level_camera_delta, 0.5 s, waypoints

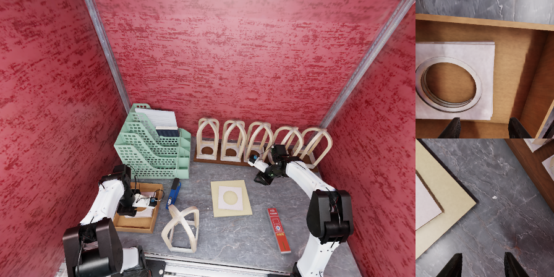R 289 785 480, -34 90 27, 62 -1 78, 39. L -305 792 310, 0 100 0, 2 0 -100, 45. Camera 872, 2 72 69, 100 -3 0

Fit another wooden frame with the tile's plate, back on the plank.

R600489541545557535499 L500500500500500500501
